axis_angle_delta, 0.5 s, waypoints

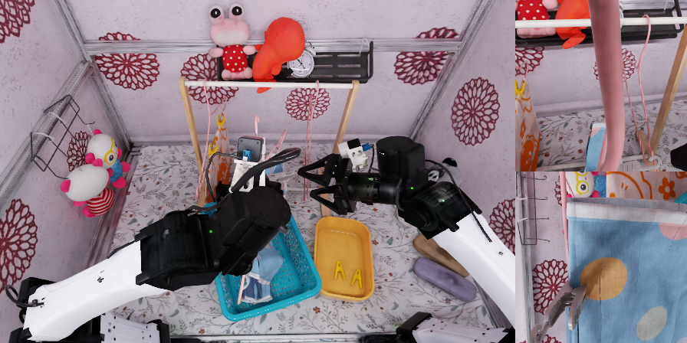R 256 -55 379, 40 82 -40, -5 -42 -91, 76. L 210 55 476, 95 -21 -21, -21 -98 1, 5. Camera -130 61 886, 64 -1 -77, -2 -100 -1

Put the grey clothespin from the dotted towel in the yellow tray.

right position: 0.4 2.6 -0.2; rotation: 0.18 0.75 -0.64 1.4; gripper: 7.5
left position: 0.0 -0.1 -0.1; rotation: 0.93 -0.19 -0.33 0.2; gripper: 0.0
